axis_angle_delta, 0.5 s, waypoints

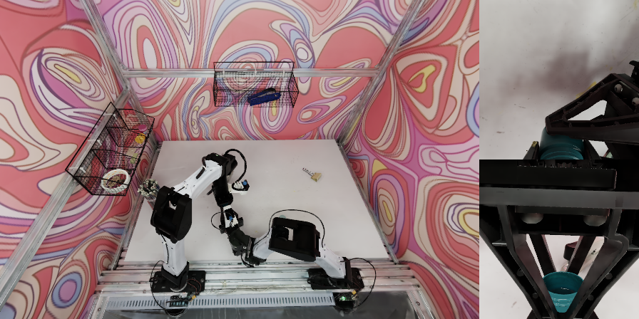R 260 128 85, 94 34 -1, 34 -94 1, 32. L 266 131 105, -23 -7 -97, -91 -33 24, 32. Camera -124 67 892, 64 -1 -77, -1 -100 0

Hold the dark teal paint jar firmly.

right position: 0.0 0.0 0.0; rotation: -1.00 0.03 0.00 0.6; gripper: 0.0
left gripper: 5.4
